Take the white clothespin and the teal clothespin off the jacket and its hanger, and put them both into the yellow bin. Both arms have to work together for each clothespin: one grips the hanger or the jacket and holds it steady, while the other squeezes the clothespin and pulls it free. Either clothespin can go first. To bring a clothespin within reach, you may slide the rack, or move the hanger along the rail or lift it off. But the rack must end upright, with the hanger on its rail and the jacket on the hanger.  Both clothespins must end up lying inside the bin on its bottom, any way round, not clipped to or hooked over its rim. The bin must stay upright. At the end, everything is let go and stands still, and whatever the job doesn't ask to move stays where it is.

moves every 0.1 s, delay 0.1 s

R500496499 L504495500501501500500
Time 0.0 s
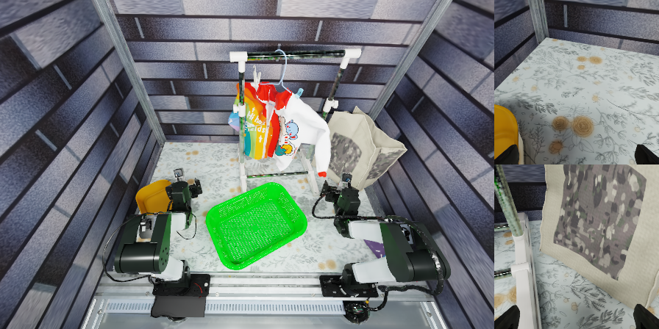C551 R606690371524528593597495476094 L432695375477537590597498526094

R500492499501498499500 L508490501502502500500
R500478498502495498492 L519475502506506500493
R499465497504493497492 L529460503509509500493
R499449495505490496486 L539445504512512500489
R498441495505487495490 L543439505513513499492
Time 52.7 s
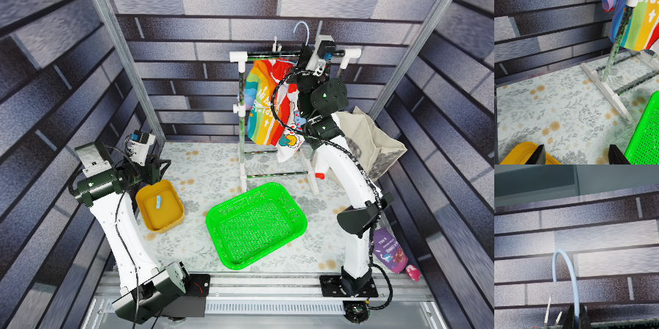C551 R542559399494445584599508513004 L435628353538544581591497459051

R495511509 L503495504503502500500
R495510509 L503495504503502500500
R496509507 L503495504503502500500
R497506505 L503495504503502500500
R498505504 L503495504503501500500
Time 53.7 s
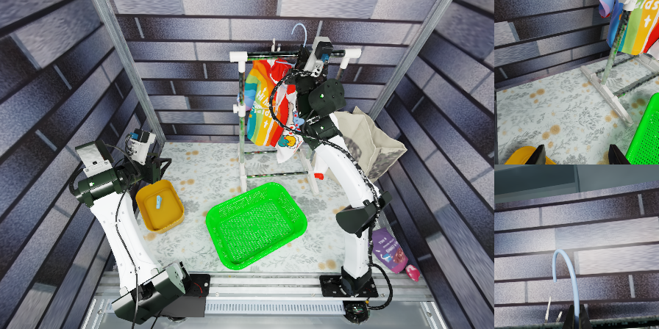C551 R541560400494446584599508512004 L435626353539543582591498458051

R498505504
R498504503
R499503502
hold
L500503501
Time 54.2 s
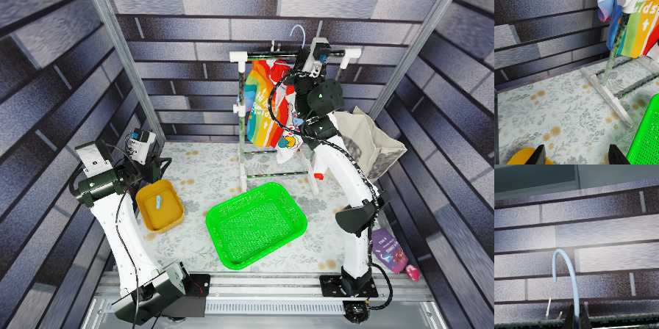C551 R541561401493447585599507512004 L436626353539542582591499458051

L500503501
L499502501
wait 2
L499502500
R502502499499502499498 L499502500
R504504498499503499498 L499502500
R511509494497509498498 L499502500
R520508485497513497498 L499502500
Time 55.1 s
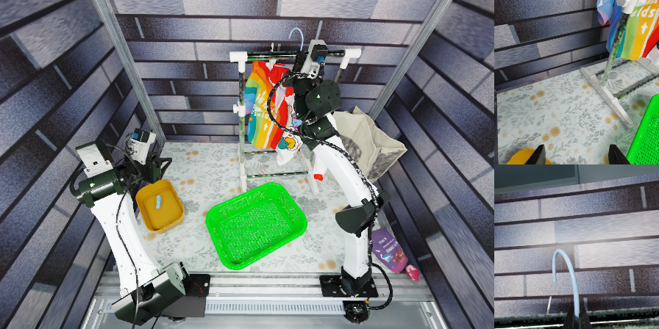C551 R540567404494452587599505510004 L436626353539542582591499458051

R529497469499514499498 L499502500
R536484456502512502498 L499502500
R538489452499511502498
R537493452499508503498
R535496452499506503498
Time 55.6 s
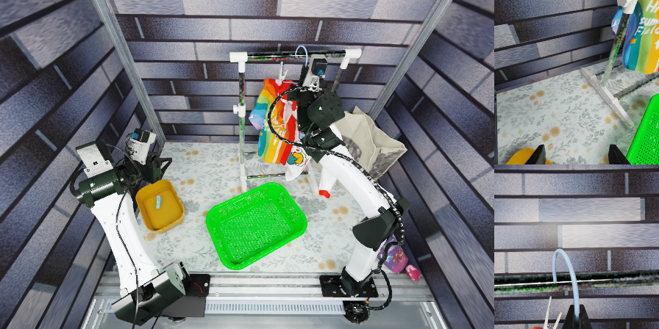C551 R547573396502459591600501498004 L436626353539542582591499458051

R533497452499505503498
R527495459500504503498
R517489457501498503498
R508485454502492502498
R502485452501488501498
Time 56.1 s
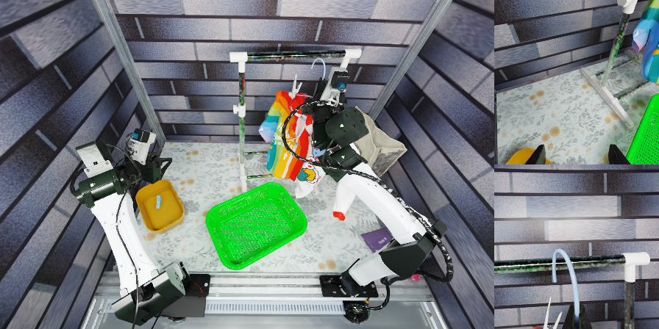C551 R556574379505463593600502495004 L436626353539542582591499458051

R498485454501482501498
R495487458501478501498
R491495473499474500498 L504497500500502498500
R487501485498472498498 L509494499500503497500
R484505494497471497498 L520484497500507494500
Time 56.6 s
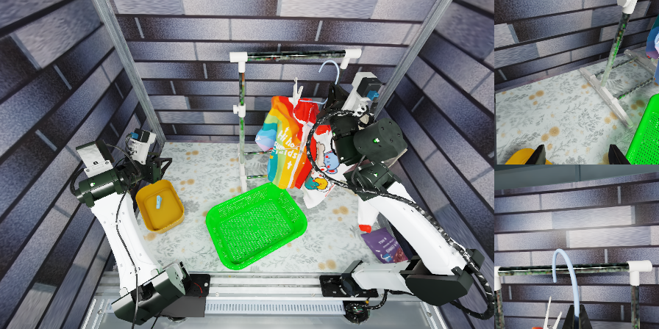C551 R556568365487461591599504516004 L436626354540542582590498457051

R484508496497470497498 L530474495501511491500
R486505493498477499498 L526474496502509492500
R488500489499478500498 L528472494502509491500
R490497486500478500498 L532472493501510489500
R495495487500480501498 L532470493501510489500
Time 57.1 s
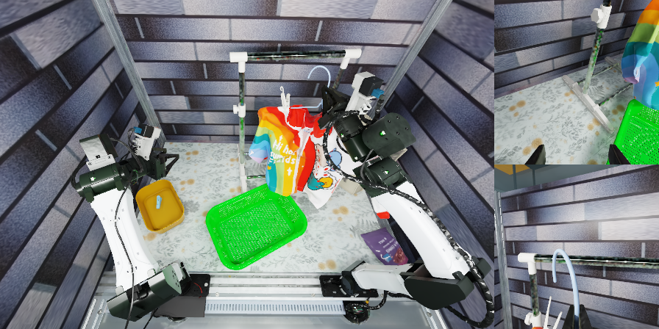C551 R551572366459466584589502545004 L446620353554537576584490446051

R496493486500480501498 L534467493501511488500
R494492484501479501498 L535467493501512487500
R495490484501481501498 L532469494501511488500
R495489485502480501498 L532467494501511488500
R494488485502479501498 L533463494503511487500
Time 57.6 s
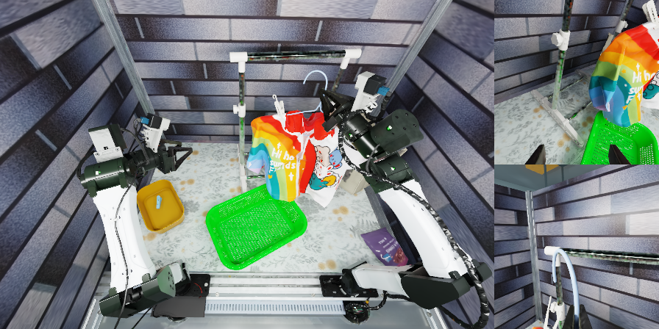C551 R550573364442468575579503562004 L458611352568529567573480435051

R495488487502481501498 L531464495503511489500
R494487488503480502498 L531463495504511488500
R494487487503479502498 L532460494504511488500
R496486487503481502498 L530463495505510489500
R496485486503480501498 L532464494504512489505
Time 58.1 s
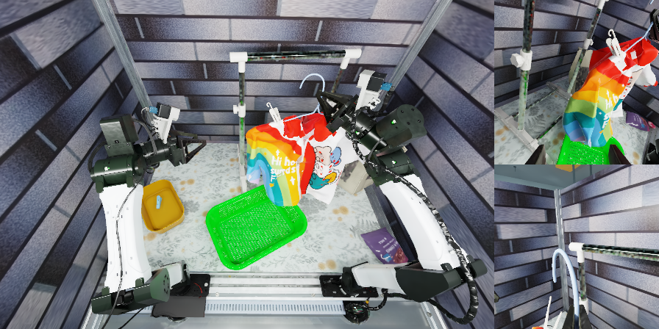C551 R548574363425470559560506580004 L472601350583516554556469423051

R495485485504478501498 L534464494504513489505
R497485486504482501498 L527471496503511491500
R497488486503480501498 L528476497502512492500
R496489486502478501498 L531480497502515492500
R497488486502477501498 L537484495501518492500
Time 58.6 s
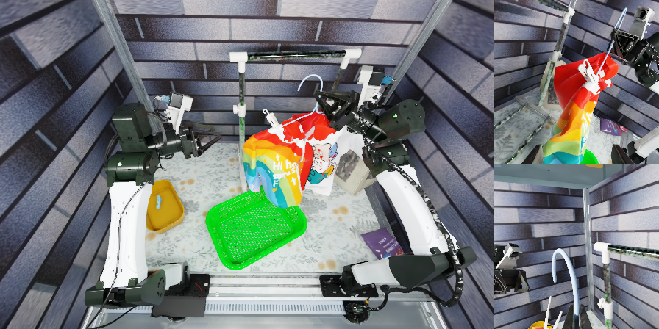C551 R546572361414470541541506591004 L484594349592507540539465415056

R497490487502478500498 L534487495501518493500
R499491487502483500498 L525489496501513495500
R501490487502487500498 L520488497502511496500
R502490489501491501498 L517489496503509496500
R503490492501493501498 L516489496503508496500
